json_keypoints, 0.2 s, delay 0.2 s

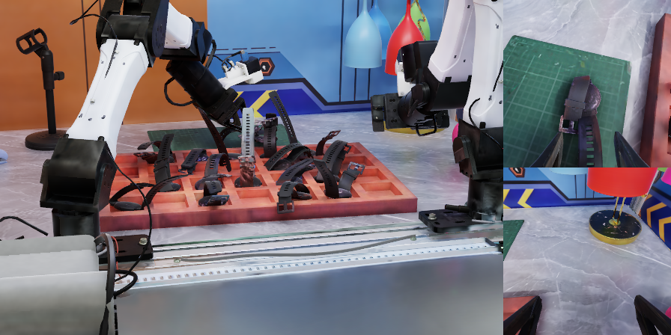R 374 -317 82, 91 -15 -40, -14 -99 4, 96. L 496 -26 50, 15 -66 -74, -97 -24 1, 53. Camera -1071 299 471, 93 -21 -30, -22 -98 0
{"right": {"points": [265.6, -299.8, 129.5, 382.6, -259.8, 79.4, 365.9, -374.9, 83.9]}, "left": {"points": [477.6, 53.1, 138.6, 460.7, -34.5, 50.4, 531.4, -17.1, 49.7]}}

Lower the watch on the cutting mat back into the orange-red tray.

{"right": {"points": [265.6, -299.8, 129.6, 382.6, -260.0, 79.5, 365.8, -375.1, 84.1]}, "left": {"points": [465.7, 59.1, 213.3, 444.3, -34.5, 127.2, 536.2, -11.8, 131.8]}}
